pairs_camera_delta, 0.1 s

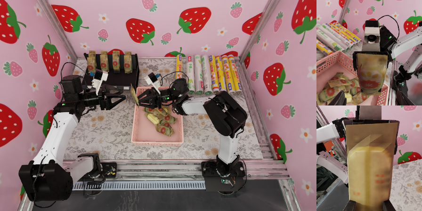R -87 -19 765, -95 21 -24, -31 -47 83, 31. L -156 -46 726, 95 -17 26, 31 47 -83, 63. Camera 889, -1 -51 -86

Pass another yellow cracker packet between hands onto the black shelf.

R: position x=-1 y=-1 z=+1 rotation rx=-0.4 ry=+0.3 rz=+0.4 grip=-2 | L: grip=+1
